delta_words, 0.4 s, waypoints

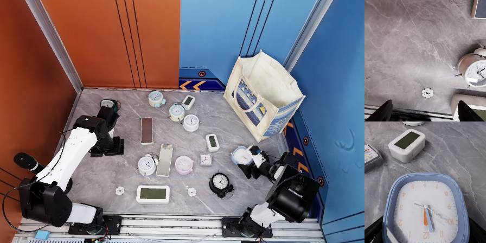R 328 914 420, -52 54 66, 75 -8 65, 88. L -270 802 390, -2 99 10, 99 1 12, 78. Camera 964, 2 82 57, 100 -3 0

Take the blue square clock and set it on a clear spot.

R left 17 down 9 near 13 tipnear 2 ccw 3 tipleft 5 close 41 L close 1
